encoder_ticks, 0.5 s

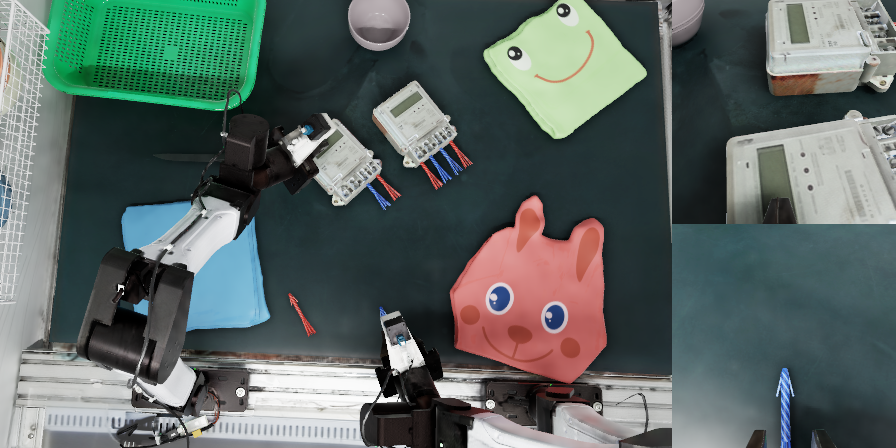R joints 90 85 34 -20 41 61, 107 -41 50, 65 25 -72, 37 -93 1, 26. L joints -15 112 56 15 31 26, 429 98 64, 48 -67 -57, -82 -58 -2, 0. Camera 175 59 940, 13 1 -99, 4 -100 0
3067,3015,2434,1822,2519,2747,26,1873,3318,2681,2217,2399,2342,0

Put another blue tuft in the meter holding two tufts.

3048,3089,2392,1965,2509,2711,26,1872,3320,2677,2200,2393,2339,0
